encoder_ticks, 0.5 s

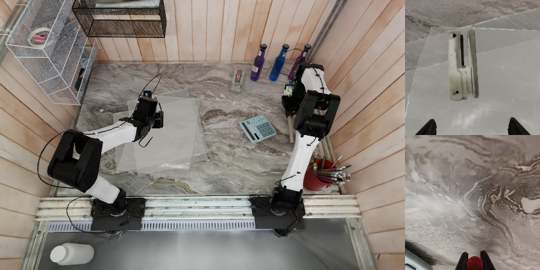R joints -14 133 112 -77 2 -14, 398 -412 39, -16 1 -99, 0 -100 -1, 10. L joints -23 89 44 -4 -17 -15, 374 203 71, 69 3 -73, -1 -100 -4, 69. Camera -165 -12 924, 46 -1 -89, -1 -100 0
1892,3557,3319,1169,2067,1886,10,1786,3063,2547,2001,1859,1877,69

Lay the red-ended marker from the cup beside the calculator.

1894,3581,3300,1194,2077,1893,7,1808,3058,2573,1973,1860,1848,70
